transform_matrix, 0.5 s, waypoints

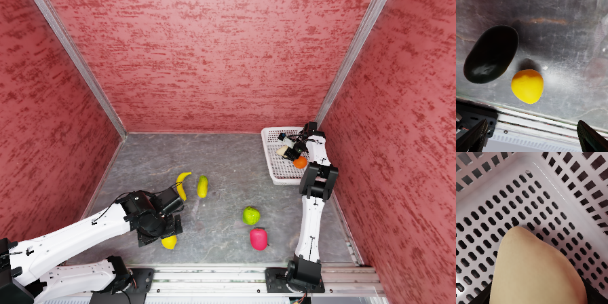R 583 -399 24, 39 29 -88, 80 -58 16, 60. L 129 161 106, 0 -1 -100, 33 -94 1, 90. Camera -51 -62 800, 63 0 -77, 0 -100 1
right matrix: 0.463 0.796 0.389 0.583 0.761 -0.583 0.286 -0.399 0.455 0.164 -0.875 0.024; gripper: 0.060
left matrix: 0.945 0.328 0.002 0.129 0.328 -0.945 -0.015 0.161 -0.003 0.015 -1.000 0.106; gripper: 0.090

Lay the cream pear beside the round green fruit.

right matrix: 0.460 0.795 0.396 0.585 0.762 -0.582 0.284 -0.399 0.457 0.171 -0.873 0.028; gripper: 0.057
left matrix: 0.946 0.326 -0.005 0.128 0.325 -0.945 -0.015 0.162 -0.009 0.012 -1.000 0.107; gripper: 0.091
